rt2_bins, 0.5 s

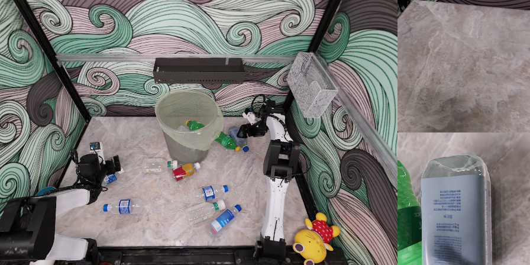R 551 -315 73, 31 44 -85, 37 -87 -32, 79. L 384 335 112, 88 15 -46, 16 -99 -1, 94. Camera -128 -64 881, 65 -1 -76, -1 -100 1

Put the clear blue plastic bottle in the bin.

0 142 144 99 128 128 128 38 128 128 128 128 128 128 0
